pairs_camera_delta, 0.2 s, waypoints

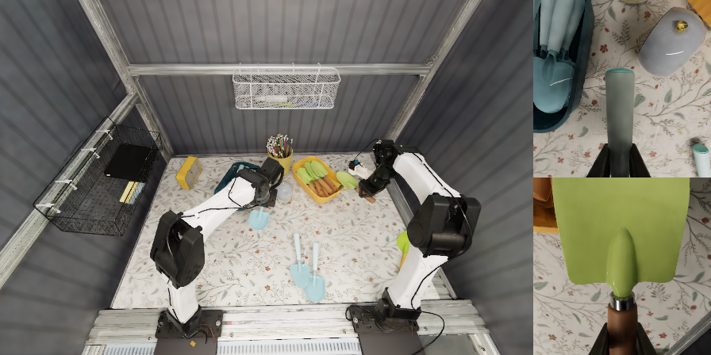R 390 65 812, -8 54 84, 85 -40 34, 23. L -12 88 782, 6 29 96, 98 16 -11, 19. Camera 799, -1 -63 -78

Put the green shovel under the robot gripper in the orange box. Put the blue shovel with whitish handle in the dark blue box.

R: position x=-29 y=-23 z=+11 rotation rx=+3.5 ry=-0.3 rz=+2.0 grip=-23 | L: position x=-14 y=-35 z=+20 rotation rx=+2.0 ry=+4.0 rz=+2.5 grip=-19
